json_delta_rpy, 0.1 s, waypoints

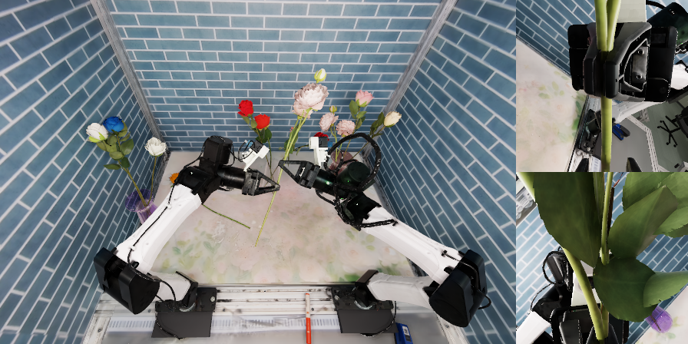R 263 -11 434, 34 92 21, 69 -9 -72, 3. L 217 16 391, -11 -97 -21, -72 -7 69, 26. Camera -145 73 876, 65 -2 -76, -1 -100 1

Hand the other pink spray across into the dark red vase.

{"right": {"position": {"x": -0.3, "y": -0.2, "z": 0.4}, "rotation": {"roll": 0.2, "pitch": 0.6, "yaw": 0.3}, "grip": 0.00}, "left": {"position": {"x": 3.1, "y": 35.2, "z": 6.2}, "rotation": {"roll": 0.4, "pitch": 0.2, "yaw": 0.3}}}
